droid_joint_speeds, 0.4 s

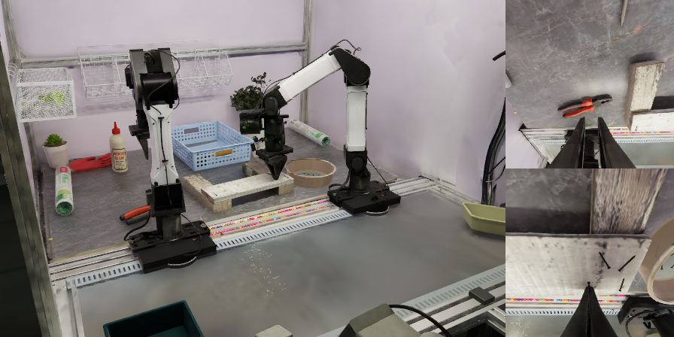R joints 59 94 60 -60 0 51, 135 -79 66, -4 -5 -100, 13 -99 4, 0. L joints -6 92 78 -75 0 -5, 281 274 147, -1 0 -100, -3 -100 0, 20. Camera -931 530 587, 83 -41 -38, -44 -90 0

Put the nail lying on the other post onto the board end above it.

[0.03, 0.02, -0.05, 0.06, 0.01, 0.04, 1.00, 0.00, 0.00, 0.00, 0.00, 0.00, 0.00, 0.79]
